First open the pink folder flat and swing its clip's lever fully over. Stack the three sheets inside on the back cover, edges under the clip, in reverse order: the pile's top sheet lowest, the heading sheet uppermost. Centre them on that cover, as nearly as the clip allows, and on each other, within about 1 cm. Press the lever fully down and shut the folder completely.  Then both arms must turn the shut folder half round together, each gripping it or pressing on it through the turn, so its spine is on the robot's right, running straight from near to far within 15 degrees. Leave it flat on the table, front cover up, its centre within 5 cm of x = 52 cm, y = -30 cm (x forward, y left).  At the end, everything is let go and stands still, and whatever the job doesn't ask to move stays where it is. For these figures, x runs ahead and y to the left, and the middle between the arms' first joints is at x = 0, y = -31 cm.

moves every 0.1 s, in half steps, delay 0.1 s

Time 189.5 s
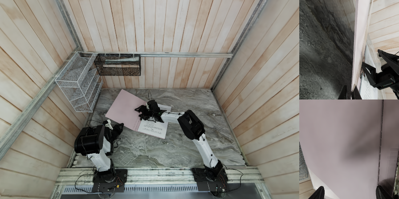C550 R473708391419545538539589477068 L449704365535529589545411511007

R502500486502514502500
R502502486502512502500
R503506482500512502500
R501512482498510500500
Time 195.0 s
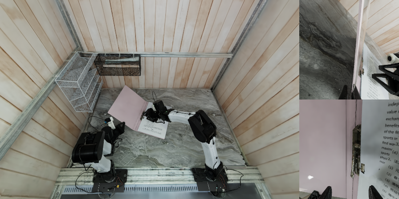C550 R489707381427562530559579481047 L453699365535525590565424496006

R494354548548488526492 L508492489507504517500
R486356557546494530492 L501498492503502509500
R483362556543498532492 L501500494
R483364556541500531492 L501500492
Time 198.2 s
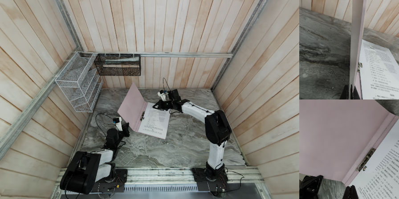C550 R505683387418551525557576532000 L463692359535523591588458477004

R500506498
R500506498
R500506498
R500506498
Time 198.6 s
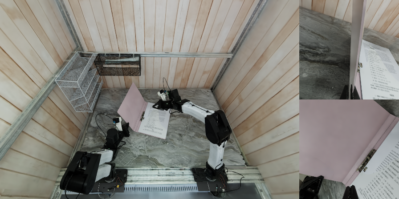C550 R505683387417550525556576532000 L463692359535523591588458477004

R500506498
R500506498
R500506498
R500506498
R529500499507488493500 L513492494505500517500
R559494500516478487500 L526488488511502532500
R583490502524468480500 L537486484514502547500
R593486499530464479500 L537488484515500555500
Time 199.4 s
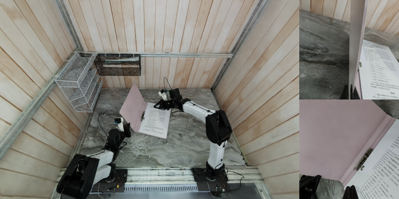C550 R510683388418552523557574537000 L466691357534523591590465476004

R591486489532458477500 L535490488514496559500
R587490476531454475500 L534490490514496561500
R558494471519462481500 L534494490514494561500
R531498471510472489500 L534496490514494561500
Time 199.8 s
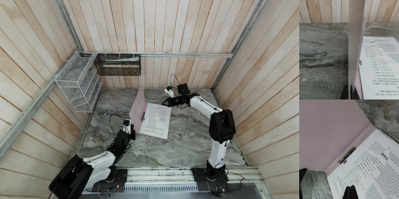C550 R525681392420557520557560556000 L474691354527525593596492474004

R509508469501482494500 L534500491514494561500
R502510474496488497500 L534504491514496561500
R499506480496492497500 L534506490514496559500
R499506482496494499500 L535510488514496559500
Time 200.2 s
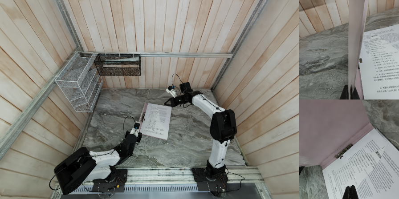C550 R528680390421559517555556562000 L482692351520525595594523474004

R500504486 L535514488514498559500
R500502490 L535516488512500559500
R499502494 L535518488508506558500
R501500496 L535522488503510557500
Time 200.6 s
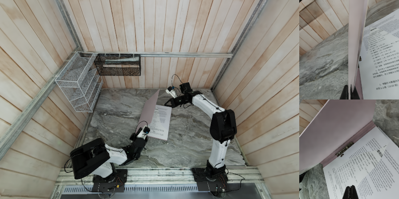C550 R528681389421559515554556563000 L489695348513523596583551477004

L537526488498514559500
L540530489494518558500
L541540487490520561500
L541548485485520562500
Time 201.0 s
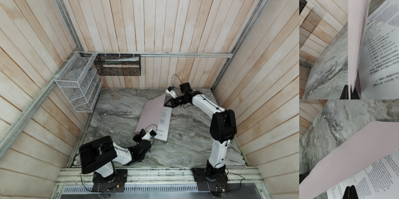C550 R528681388421559514554557563000 L493698347509524597566571476004

L541556487483522564500
R498496500 L539564486480524570500
R495492503 L537572484475526575500
R493488503 L536578482473526579500
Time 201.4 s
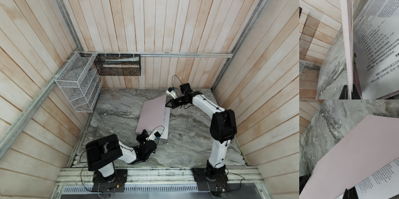C550 R529682388422561514555557561000 L496701347503527596551582475006

R491486503505498505500 L532580479471526578506
R489486502505496505500 L526580478469526574500
R497496504 L515560484476518547500
R503508505 L511546486481516529500
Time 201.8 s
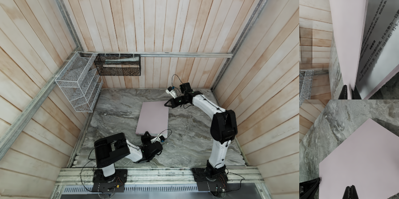C550 R527680388420558514552557563000 L499708346499535594521592466007

R505510505 L508538487483512517514
R505510505 L508536487484512513510
R505508505 L508530489488510510505
R503508505 L509522493491508507500
